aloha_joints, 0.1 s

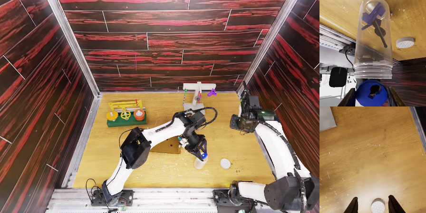R joints -1 74 72 -64 7 16, 292 -332 214, 41 -13 -90, -32 -95 -1, 40. L joints -56 124 109 -60 44 -112, 167 -148 144, -47 -53 -71, 76 -65 -3, 39. Camera -124 62 885, 63 0 -77, 0 -100 -1
[-0.981, 2.170, 1.894, -1.051, 0.765, -1.957, 0.41, -0.023, 1.295, 1.258, -1.113, 0.118, 0.271, 0.43]

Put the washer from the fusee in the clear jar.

[-0.980, 2.145, 1.889, -1.039, 0.760, -1.960, 0.00, -0.023, 1.295, 1.258, -1.113, 0.118, 0.271, 0.43]
